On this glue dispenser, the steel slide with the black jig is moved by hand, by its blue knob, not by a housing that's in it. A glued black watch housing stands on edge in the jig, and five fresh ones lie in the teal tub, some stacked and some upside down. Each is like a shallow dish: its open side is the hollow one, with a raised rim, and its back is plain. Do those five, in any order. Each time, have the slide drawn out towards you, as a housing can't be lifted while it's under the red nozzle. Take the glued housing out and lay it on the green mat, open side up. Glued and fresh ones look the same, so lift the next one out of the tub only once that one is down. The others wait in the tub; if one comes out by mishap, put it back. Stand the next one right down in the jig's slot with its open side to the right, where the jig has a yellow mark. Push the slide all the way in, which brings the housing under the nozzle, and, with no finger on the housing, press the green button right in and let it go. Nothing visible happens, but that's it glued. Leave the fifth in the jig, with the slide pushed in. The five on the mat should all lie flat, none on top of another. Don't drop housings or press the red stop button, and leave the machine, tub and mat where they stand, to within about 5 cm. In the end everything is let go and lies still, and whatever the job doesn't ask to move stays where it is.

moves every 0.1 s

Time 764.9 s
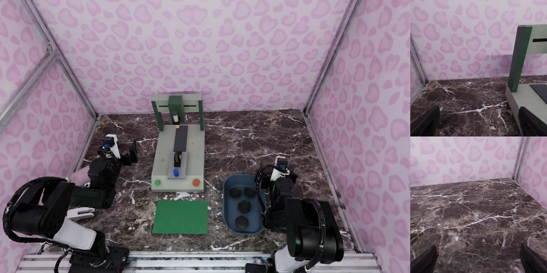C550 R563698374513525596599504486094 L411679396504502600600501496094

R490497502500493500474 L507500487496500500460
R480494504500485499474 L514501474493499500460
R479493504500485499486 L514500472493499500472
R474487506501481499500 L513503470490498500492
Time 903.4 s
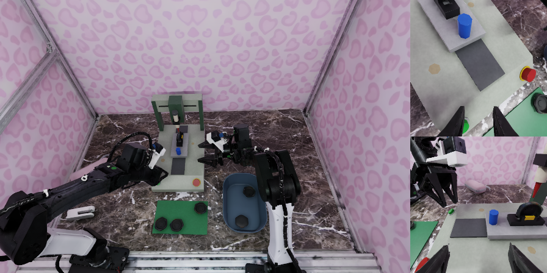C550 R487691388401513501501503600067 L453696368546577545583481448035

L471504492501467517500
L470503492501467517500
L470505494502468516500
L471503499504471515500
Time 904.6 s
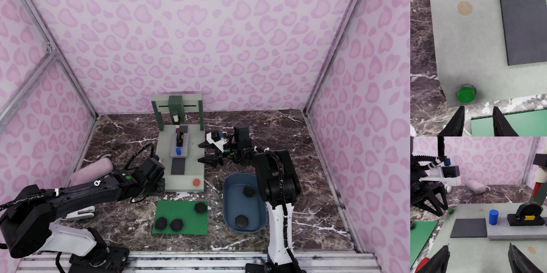C550 R487691388401513501501503600067 L448707359513588546599491489035

L487496515511499508500
L487493514511499508500
L487492514510499508500
L487491513510499508500
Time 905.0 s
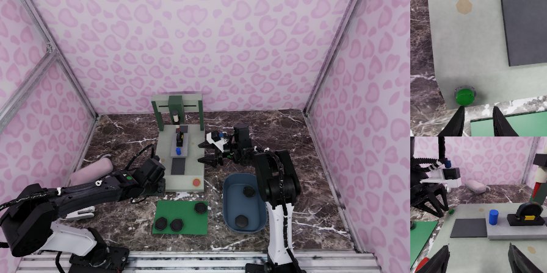C550 R487691388401513501501503600067 L448707360513588546599491489035

L487491513510499508500
L487492512510499508500
L489493510508499507500
L491493508506499505500
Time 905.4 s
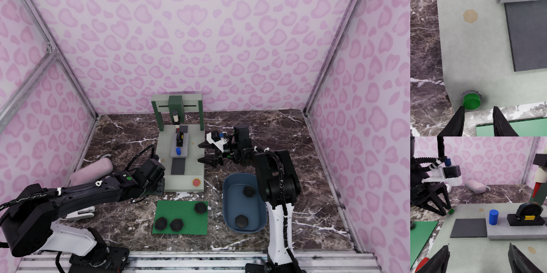C550 R487691388401513501501503600067 L446707362509586551599496489035

L493493506505499503500
L496495504503499502500
L498498502
hold
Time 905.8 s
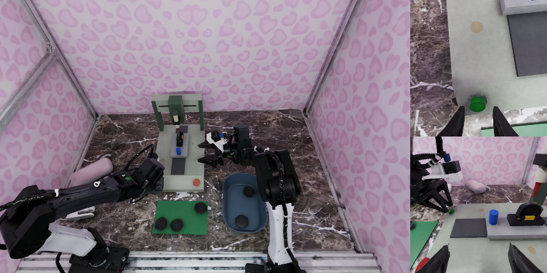C550 R487691388401513501501503600067 L445705363507584554599499489035

hold
hold
hold
L500501499499500500465
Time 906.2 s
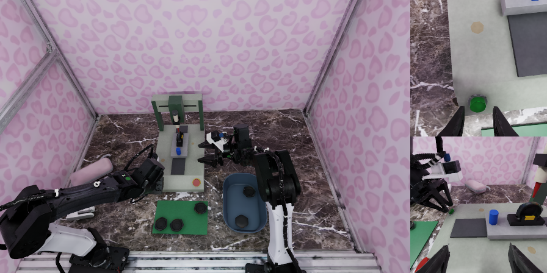C550 R487691388401513501501503600067 L445705363507584554599499489024

L500501499499500500465
L500501499499500500486
hold
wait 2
L500503499498500501500
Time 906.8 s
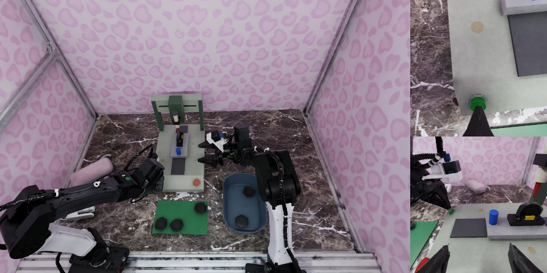C550 R487691388401513501501503600067 L445705363506584554599499489000

L500505500497499502500
L500507500497499502500
L501506501497499502500
L502505501
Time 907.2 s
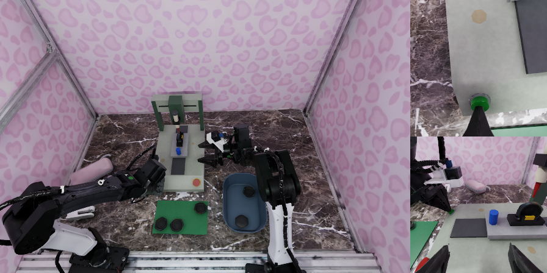C550 R487691388401513501501503600067 L444708362503586551599502489000

L501506501498499501500
L501507500498499501500
L500508499497499502500
L499510499497499502500
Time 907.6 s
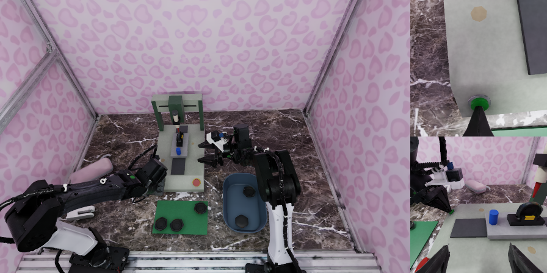C550 R487691388401513501501503600067 L444709362502587550599503490000

L499513498496500503500
L499513498497500503500
L499513498497500502500
L499513498497500502500
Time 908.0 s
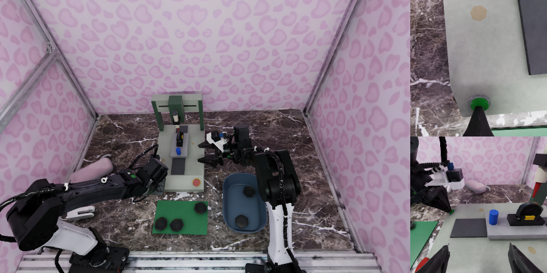C550 R487691388401513501501503600067 L444709362501587549599505490000

L499513498497500501500
L499513498497500501500
L499513498
L499513498
L499513498
L499513498
L500501497499500500540
L501488497501500498540
L500475498504501496525
L501461501506502494500
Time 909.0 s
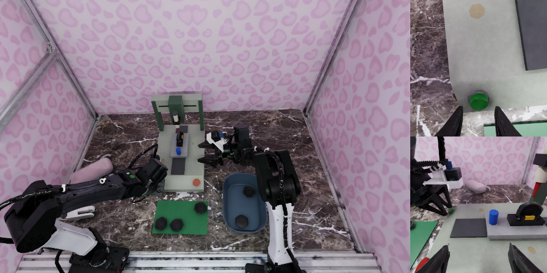C550 R487691388401513501501503600067 L444707361503587549599503489039

L505458509509510491500
L507463516509517490500
L508475519508523491500
L513481520508528491500
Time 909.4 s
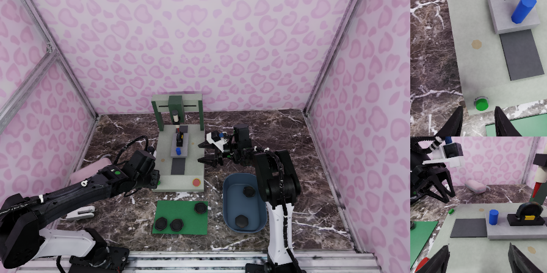C550 R487691388401513501501503600067 L443697366516582555598496479039

L517484519509531491500
L518485519510533491500
L519485518510534491500
L521486518511535490500
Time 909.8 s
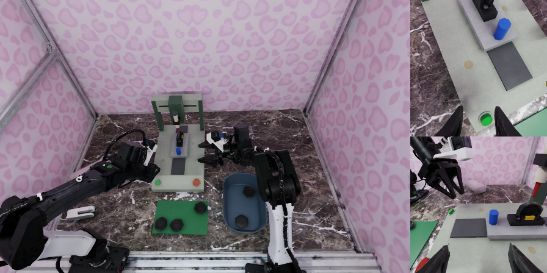C550 R487691388401513501501503600067 L444695373534578553589491456039

L523487518511535490500
L525482520512535489500
L527478522514535488500
L527475524515535487500
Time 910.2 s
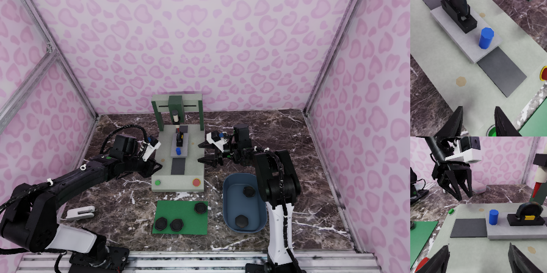C550 R487691388401513501501503600067 L446695379552573544573487433039

L526477522515535486500
L525479520514534487500
L525481518514534487500
L524482516514534487500
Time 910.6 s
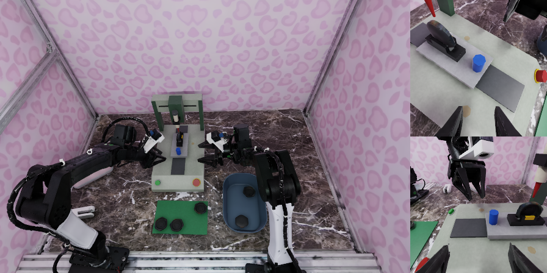C550 R487691388401513501501503600067 L451693388569564533551489415039

L523484513512534487500
L521487511511533487500
L521488509510533487500
L520490507509533487500
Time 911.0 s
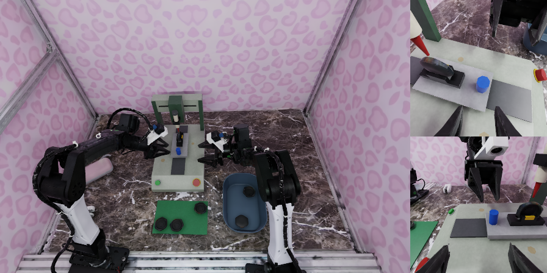C550 R487691388401513501501503600067 L456692396581556517524495403039

L521497501507527488500
L521502495505522490500
L516502488502515492500
L516502491501510493500
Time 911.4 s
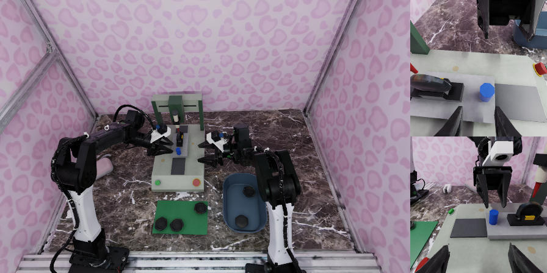C550 R487691388401513501501503600067 L459695398585552505507498400039

L517500492501507493500
L518501493500505493500
L514501494500504494500
L512503494499503494500
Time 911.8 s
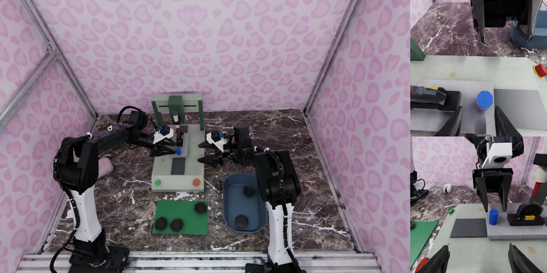C550 R487691388401513501501503600067 L462695397586551504504501400039

L511505493498503494500
L512507493497503495500
L513508492497503495500
L513508492497503495500
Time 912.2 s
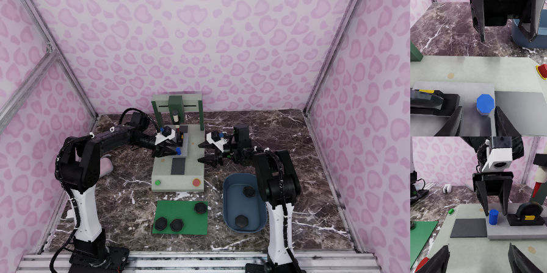C550 R487691388401513501501503600067 L463697397586550504504501400039

L511505492497503495500
L509503494497503495500
L507501494497502495500
L506500494497502496500
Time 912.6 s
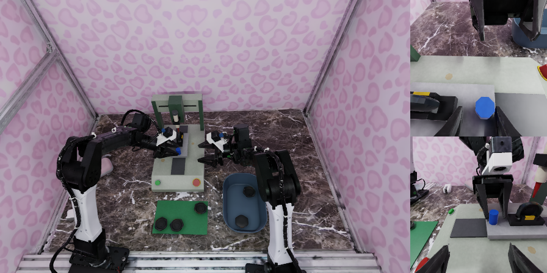C550 R487691388401513501501503600067 L464698397587550504504501400039

L506500493497503496500
L506500493497503496500
L506500493498503496500
L504500495498502497500
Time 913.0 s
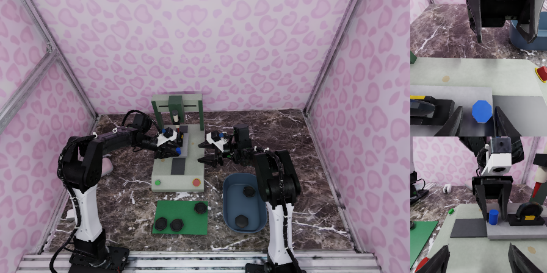C550 R487691388401513501501503600067 L465699396588548502502499400039

L502499496
L501499499
hold
hold
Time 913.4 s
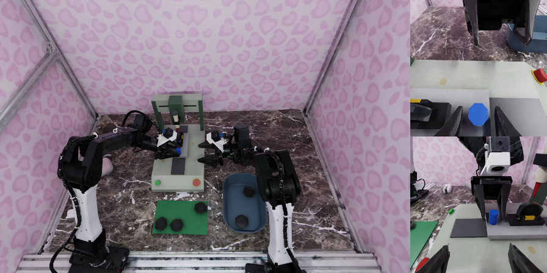C550 R487691388401513501501503600067 L466698395589546501502498400039

hold
hold
L500501500500500500474
L500501500500500500474
L499501500500500500486
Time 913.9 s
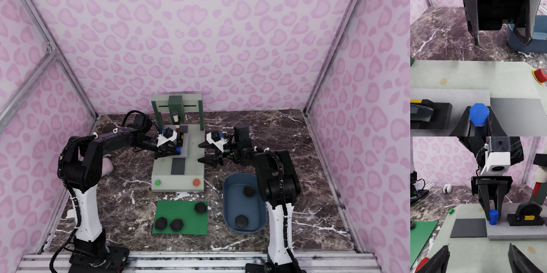C550 R487691388401513501501503600067 L466698396589546501502499400019

L499501500500500500495
L500501500500500500495
L500501500500500500495
L500501500500500500505
hold
L499501484
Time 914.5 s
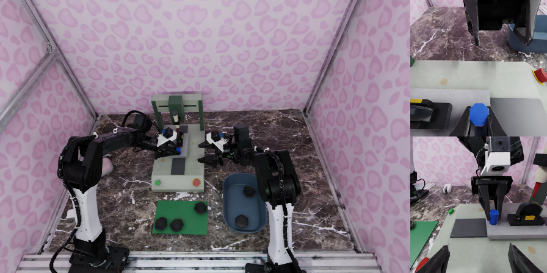C550 R487691388401513501501503600067 L466698396589546501502500400019

L499501469
L499501468
L499501465498499503500
L499501464498499503500
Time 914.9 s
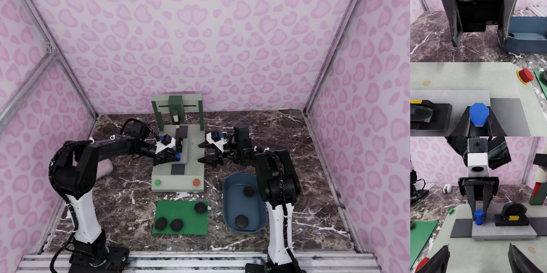C550 R487691388401513501501503600067 L466698386590544501501500400019

L499501468498499503500
L499500465498498503500
L500500463498498503500
L499501467498498503500
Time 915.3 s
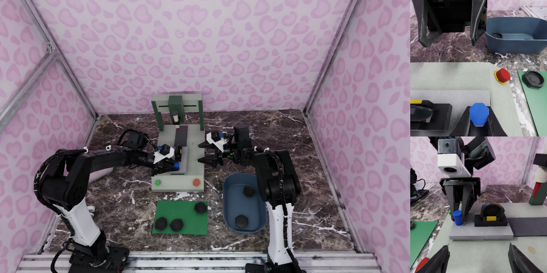C550 R487691388401513501501503600067 L466698374590544500500500400019

L499500476498498504500
L500500483498498503500
R491501500500500502500 L500500487498498503500
R481503501500500503500 L500500491498498503500
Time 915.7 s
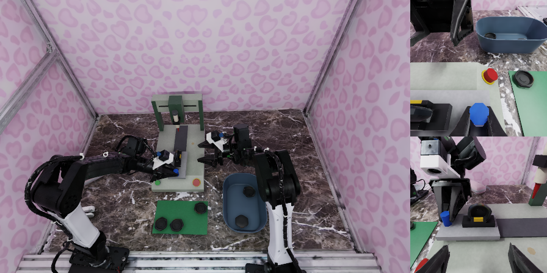C550 R486691388401512501501502600067 L466698369590544500500500400019

R473505501500500504500 L500500496499498503500
R470505502500500504500 L500500497498498503500
R471502504501502505500 L500500497498498503500
R474498506502503505500 L499500497498498503500
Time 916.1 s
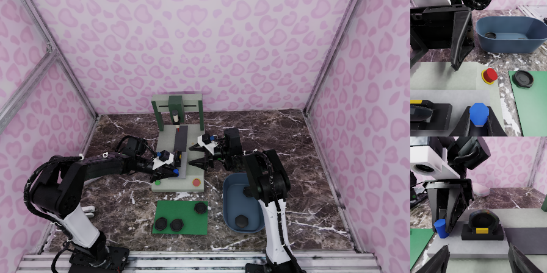C550 R477695386400508498498504600067 L466698369589545501501500400019

R476497507502503504500 L499500497498498503500
R479497507502503503500 L500500497
R486495508502503502500 L499500497
R488493509503503502500 L499500497
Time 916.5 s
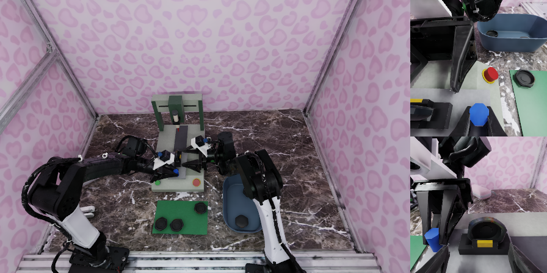C550 R470696386400506498498505600067 L466698369588547502503500400019

R489492510503503502500 L500500497
R488493509503503502500 L500500497
R490495507503503501500 L500500497
R491495507503503501500 L500499498
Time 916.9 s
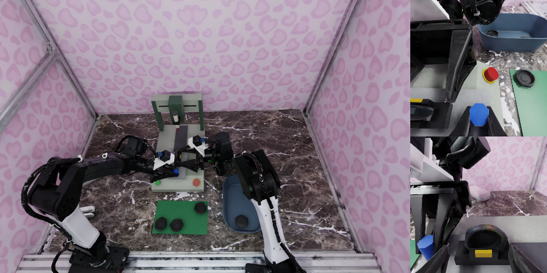C550 R467696386400506498499505600067 L466698369588547503503500400019

R491495508503502501500 L500499498
R490496508503502501500 L500499498
R489496507502502501500 L500499498
R492496506502502501500 L500499498
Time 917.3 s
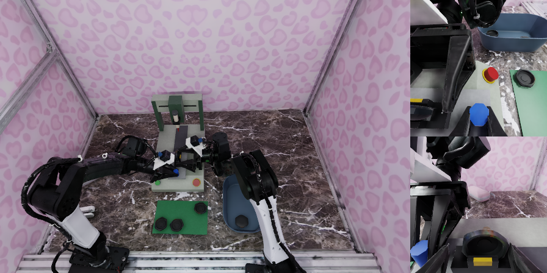C550 R465696386400506498499504600067 L466698369588547503503500400019

R495495507502502501500 L500499498
R497495508502502501500 L500500498
R498495507502502501500 L500499498
R498495507502502501500 L500500498
